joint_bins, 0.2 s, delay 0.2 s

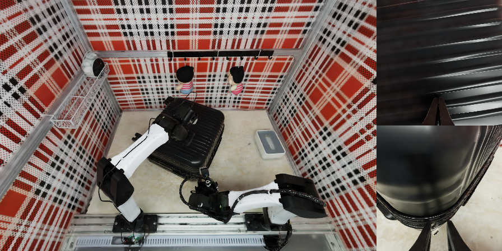R joints 84 91 40 -6 60 51, 180 -10 110, 89 16 -43, 19 -98 3, 23. L joints -37 96 94 -61 -3 -1, 330 66 232, 38 -24 -89, -57 -82 -3, 0. Camera -121 55 878, 64 0 -77, -1 -100 -1

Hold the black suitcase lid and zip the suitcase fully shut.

129 128 128 122 132 131 64 128 128 128 128 128 128 2
